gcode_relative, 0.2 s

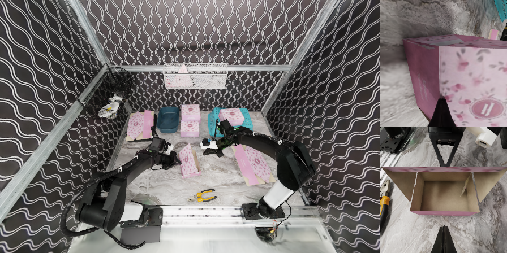R 276 -31 131, -14 75 -64, 98 18 -1, 0. L 252 118 82, 12 -69 -71, 13 -70 70, 0. Camera -60 72 799, 63 -3 -78, -5 -100 0

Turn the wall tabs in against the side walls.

T1 G91 G1 X-0.3 Y0.4 Z-0.1 A0.0 B-0.1 C0.1 S0.0
